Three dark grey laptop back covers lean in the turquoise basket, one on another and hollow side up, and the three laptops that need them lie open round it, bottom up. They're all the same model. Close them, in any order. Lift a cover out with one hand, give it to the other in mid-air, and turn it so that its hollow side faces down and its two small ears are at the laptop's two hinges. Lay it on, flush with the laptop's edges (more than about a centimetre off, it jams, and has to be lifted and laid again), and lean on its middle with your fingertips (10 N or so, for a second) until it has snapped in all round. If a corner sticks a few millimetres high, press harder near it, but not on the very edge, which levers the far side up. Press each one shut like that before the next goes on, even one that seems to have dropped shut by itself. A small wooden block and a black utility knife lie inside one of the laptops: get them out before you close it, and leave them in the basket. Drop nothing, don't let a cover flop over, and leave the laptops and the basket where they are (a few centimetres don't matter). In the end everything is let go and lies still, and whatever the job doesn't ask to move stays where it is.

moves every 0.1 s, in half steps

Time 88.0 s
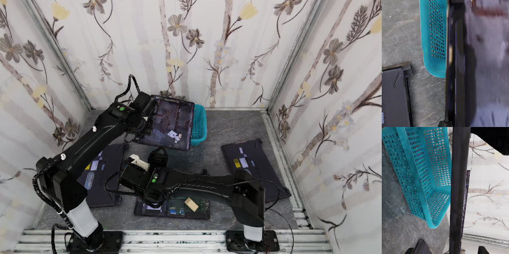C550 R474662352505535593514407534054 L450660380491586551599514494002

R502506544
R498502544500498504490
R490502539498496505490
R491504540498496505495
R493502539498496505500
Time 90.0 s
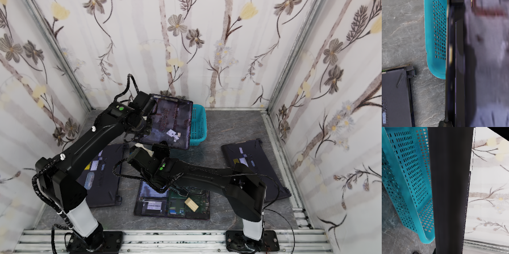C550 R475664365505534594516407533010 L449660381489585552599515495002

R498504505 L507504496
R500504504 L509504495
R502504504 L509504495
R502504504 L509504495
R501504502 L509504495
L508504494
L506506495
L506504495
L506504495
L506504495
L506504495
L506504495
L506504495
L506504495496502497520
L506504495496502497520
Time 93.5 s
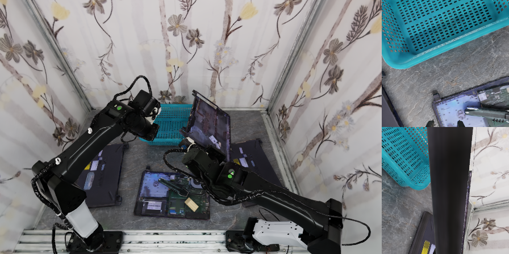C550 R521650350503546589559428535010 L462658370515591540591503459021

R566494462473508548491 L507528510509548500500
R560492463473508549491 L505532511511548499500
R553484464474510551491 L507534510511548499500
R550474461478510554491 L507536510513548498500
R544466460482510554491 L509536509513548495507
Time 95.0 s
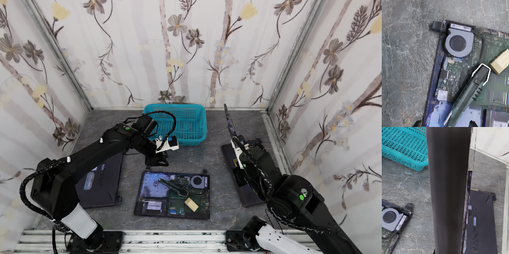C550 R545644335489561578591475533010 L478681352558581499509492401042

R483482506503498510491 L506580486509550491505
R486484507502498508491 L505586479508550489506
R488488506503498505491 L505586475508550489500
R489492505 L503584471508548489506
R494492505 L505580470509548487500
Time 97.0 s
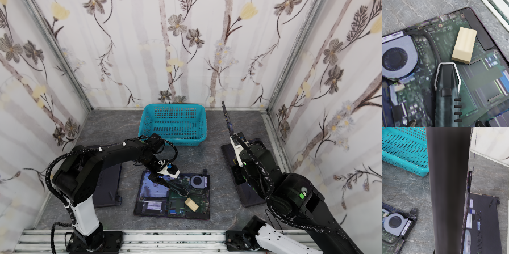C550 R543642336486560579591478534010 L482703339563571469455501411052

L497504504
hold
hold
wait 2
L499506498500500504500
L498514496502500508500
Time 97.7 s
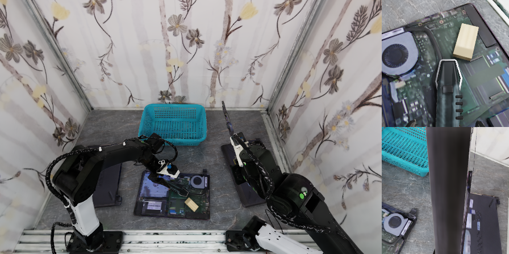C550 R543642336486560579591477534010 L482704339562572469455501411052

L500522496505502513500
L499528494506502517500
L502536495507500514500
L503540496505500511500
L502538499504498507494
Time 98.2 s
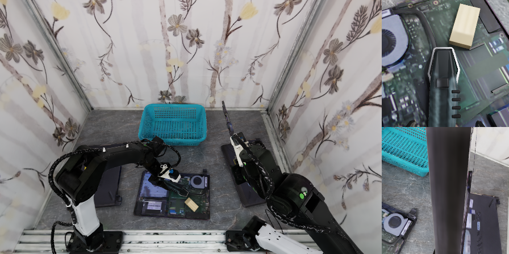C550 R543642336486560579591477534010 L481710338556578471454500411052

L504530504502500504494
L506520504503500501494
L508516503
L507510501502500499481
L506506499502500499482
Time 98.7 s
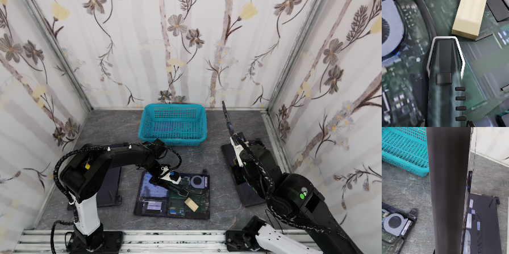C550 R543642336486560579591477534010 L481714339555579472455500411033

L505502497500500500471
L505500497500500500480
L505498497500500500485
L505498497500500500485
L505498497500500500485
L505498497
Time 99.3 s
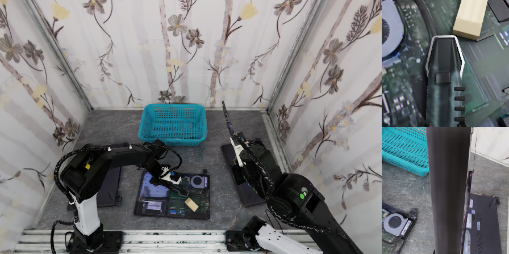C550 R543642336486560579591477534010 L481715339555579472455500411024

L504496498
L500484500
L500474500
L500452500
L500430500
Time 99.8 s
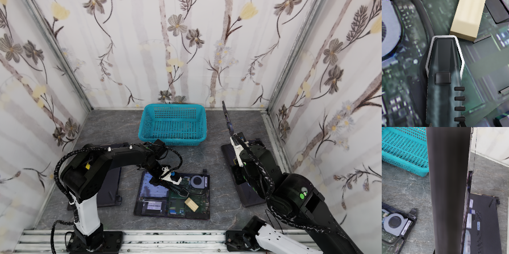C550 R543642336486560579591477534010 L481714338554579471455498411024

L502422504
L504424503504500496490
L501444502
L499462498
L500470500
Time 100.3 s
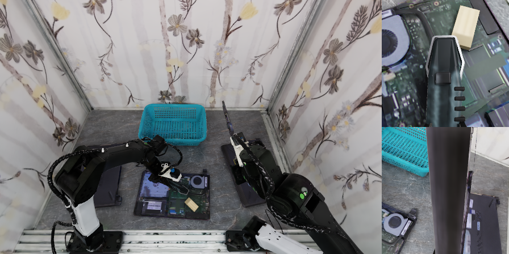C550 R543642336486560579591477534010 L481707338553579471455498411024

L504470503
L504470504504500496490
L505470506504500496490
L505472506504500496490
L504480504
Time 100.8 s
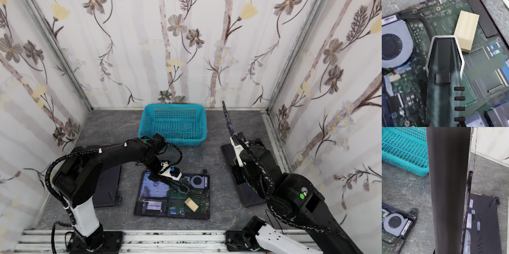C550 R543642336486560579591477534010 L481704339554579472455500411024

L502492499
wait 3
L500496509499498498490
L500492518500494500490
L501482542500486500490
L503476559501480502490
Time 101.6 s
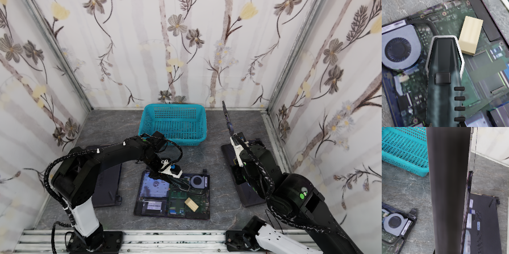C550 R543642336486560579591477534010 L482701341556579475457502410024

L499468590501468502490
L493470611500460504490
L488472627500454504490
L486474632501452506490
L483464630498450505490
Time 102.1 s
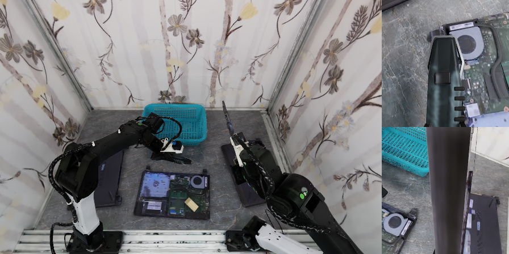C550 R543642336486560579591477534010 L483689364562578493480507402024

L481454626496448502490
L477452626496446500490
L471456629495444498490
L470478636495446498490
L469500643496446497490
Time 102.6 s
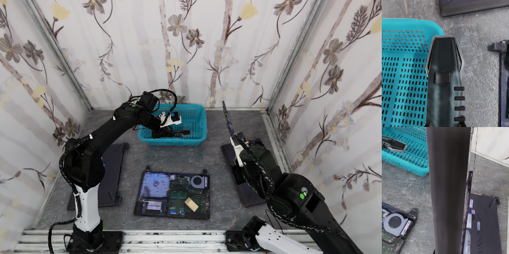C550 R543642336486560579591477534010 L480675388564575515512509401024

L468530649497450499490
L468548653500450500490
L469570650504452498490
L468584644505454497490
L472604622502458499490
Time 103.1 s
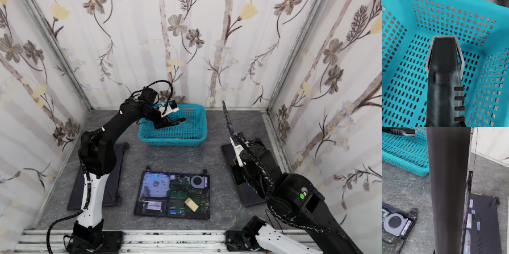C550 R543642336486560579591477534010 L475686411558576527538504408024

L475616609502460499490
L481612582500468500490
L484602562500472500490
L485586546501478502490
L485580537501482502490
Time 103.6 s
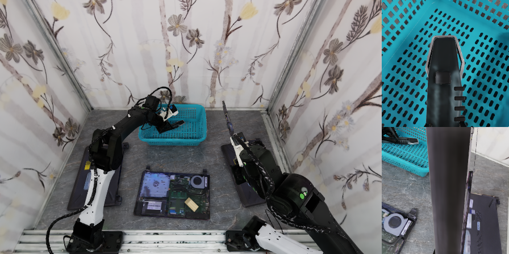C550 R543642336486560579591477534010 L474704419554579531552498415024

L488570533504488503490
L489566530506490504490
L488562529508492503490
L489560526508494503490
L489556528508496503490
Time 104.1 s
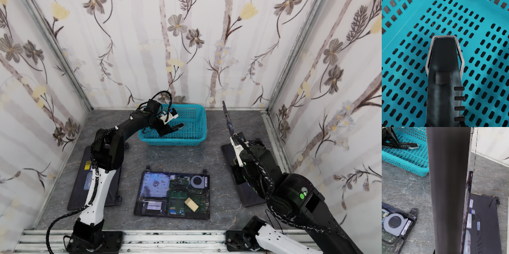C550 R543642336486560579591477534010 L473711420553579531555497416024

L489552528508496503490
L490544525508496503490
L489536523508496503490
L488532522508496503490
L488532522506496504490
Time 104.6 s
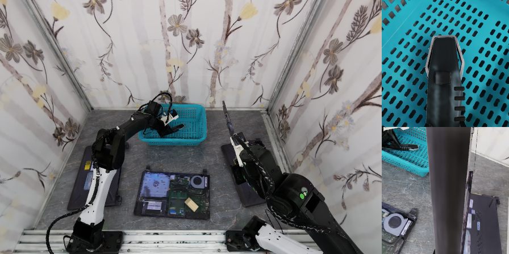C550 R543642336486560579591477534010 L474713420553579532555497416024

L488532520506496504490
L488528520506496504490
L489518514505496502490
L495504512
L496498506
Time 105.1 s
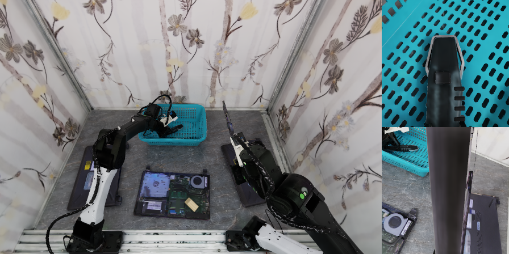C550 R543642336486560579591477534010 L472717423551579535556500417024

hold
L502498499500500500509
hold
hold
hold
hold
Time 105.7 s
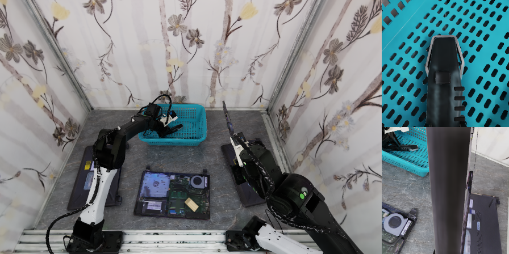C550 R543642336486560579591477534010 L472717423551578535556501417024

L501500497500500500519
L501500497500500500519
L501500497498500501511
hold
hold
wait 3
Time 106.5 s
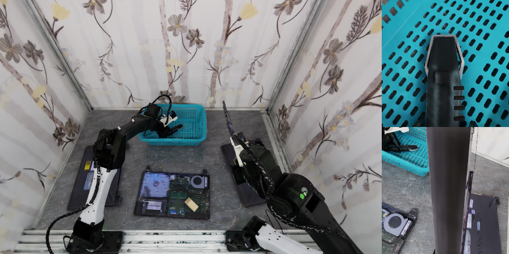C550 R543642336486560579591477534010 L472717423551579535556501417042

hold
L501496502
hold
hold
hold
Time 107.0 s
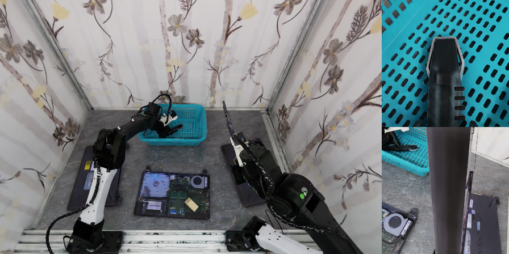C550 R543642336486560579591477534010 L472716423551579535557501418042

L499504498
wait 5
L500494500
L499484498
L499460498
L500436500
L504398504510508493500
L509370504517514489500
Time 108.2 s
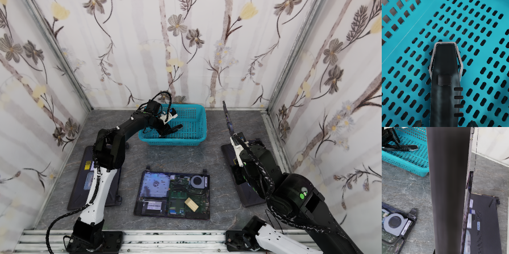C550 R543642336486560579591477534010 L472712423551579534556500417042

L520348486521526485500
L528322470525536483500
L542324436523544484500
L553342410520550486500
L559384378510552488500
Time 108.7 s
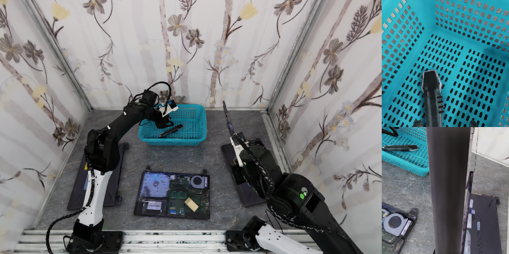C550 R543642336486560579591477534010 L476689417562572531541505409042

L565426357501554493500
L564462344496556496505
L558472345496554496505
L549476345497554495500
L547474349500554491500
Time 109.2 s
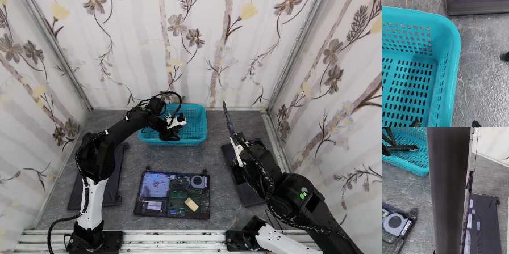C550 R543642336486560579591477534010 L488688390567574507511499401046

L546480351504556489500
L546490351505556488500
L545504354504556487500
L542510358503556485500
L540514366503554485500
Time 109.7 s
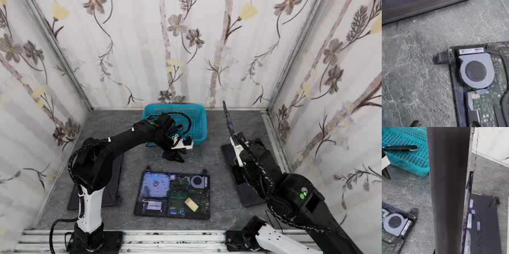C550 R543642336486560579591477534010 L495694362566573483479496402046

L536514367503552483500
L533514367503552483500
L530514364502550481500
L529510367501550479505
L526510370501548479505
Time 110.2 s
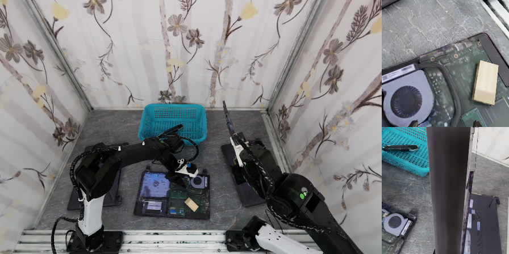C550 R543642336486560579591477534010 L501704336559571462451494413049

L524500392501542479500
L517494410501534479500
L513484433499526480500
L509482446500522482500
L506476463499516485500
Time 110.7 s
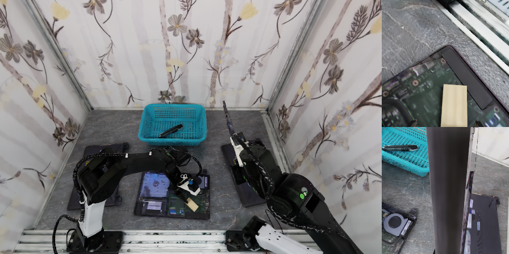C550 R543642336486560579591477534010 L503708323554569452436497423051

L503474471497510486500
L500474478496506488500
L499474480496506488500
L499472480495506489500
L499472480495506489500
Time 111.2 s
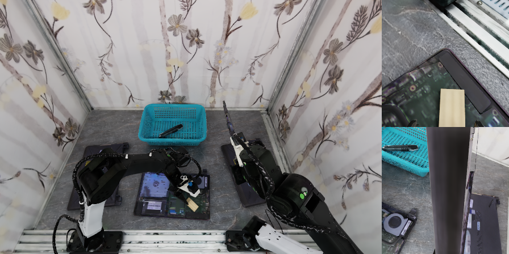C550 R543642336486560579591477534010 L504707322555568452435499424051

L500476482495504491500
L498486487496504496500
L498496492
L497502495
L499504498
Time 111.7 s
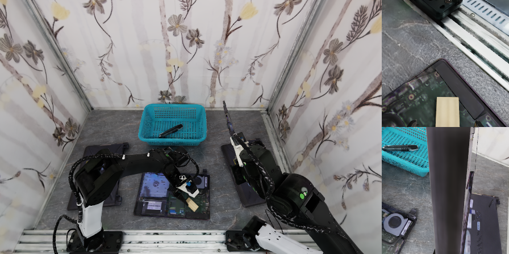C550 R543642336486560579591477534010 L504704320557565449433501426051

L499504498
L500504500
hold
L499504503
L501504502
L502504504
L502502504
L502502504
L501512502
L502522499
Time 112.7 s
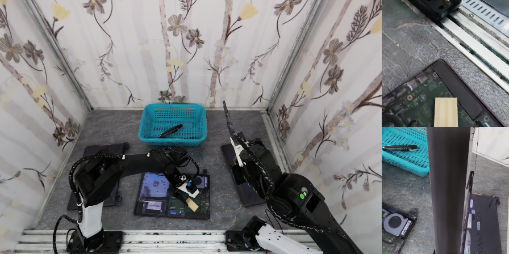C550 R543642336486560579591477534010 L504704320556565449433500426051

L501540497501502502500
L503556496
L500560496501502502493
L498556496501500502493
L498542501504500498493
